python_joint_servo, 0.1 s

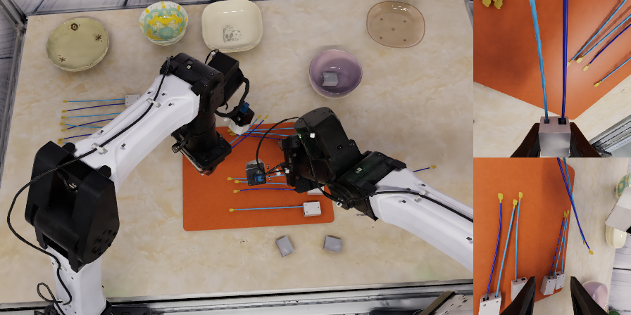R joints 38 89 52 -15 -2 -68, 313 -51 100, 49 41 -77, 80 15 58, 39. L joints -31 118 98 -80 4 17, 296 106 90, -16 2 -99, -75 -66 11, 24. Camera 6 12 853, 37 4 -93, 1 -100 -4
right.servo_j([0.670, 1.558, 0.911, -0.263, -0.037, -1.186])
right.gripper.move(0.039)
left.servo_j([-0.549, 2.063, 1.707, -1.394, 0.069, 0.301])
left.gripper.move(0.024)

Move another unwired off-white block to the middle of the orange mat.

right.servo_j([0.633, 1.704, 1.113, -0.639, -0.069, -1.149])
right.gripper.move(0.040)
left.servo_j([-0.510, 2.009, 1.651, -1.325, 0.062, 0.056])
left.gripper.move(0.000)
